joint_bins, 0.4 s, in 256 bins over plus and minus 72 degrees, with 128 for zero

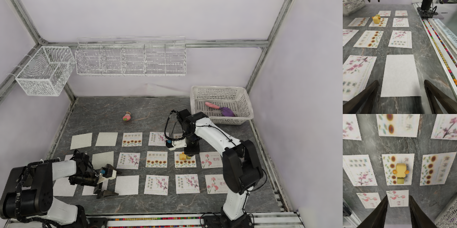R joints 25 104 81 -68 1 -64, 299 -162 91, 0 -1 -100, 100 0 0, 40. L joints 8 88 27 -40 57 102, 170 184 34, 1 -85 -53, -100 -2 1, 91. Camera -109 -56 883, 63 -2 -78, -2 -100 1

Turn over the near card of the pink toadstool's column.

128 128 128 128 128 128 113 128 128 128 129 128 127 255
